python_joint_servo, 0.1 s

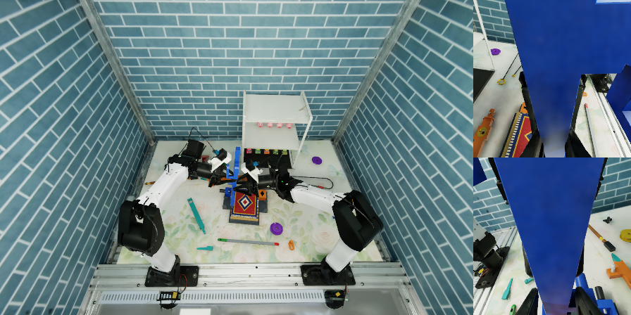R joints 33 98 58 19 -56 -6, 293 53 200, -2 98 -20, 98 -3 -21, 37. L joints -14 94 77 -46 69 49, 302 65 246, -7 -95 -32, -98 1 20, 22. Camera -122 58 892, 63 -1 -78, -1 -100 0
right.servo_j([0.579, 1.716, 1.010, 0.336, -0.975, -0.096])
right.gripper.move(0.037)
left.servo_j([-0.249, 1.639, 1.352, -0.803, 1.202, 0.850])
left.gripper.move(0.022)

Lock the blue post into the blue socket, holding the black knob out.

right.servo_j([0.584, 1.729, 1.031, 0.354, -0.979, -0.095])
left.gripper.move(0.000)
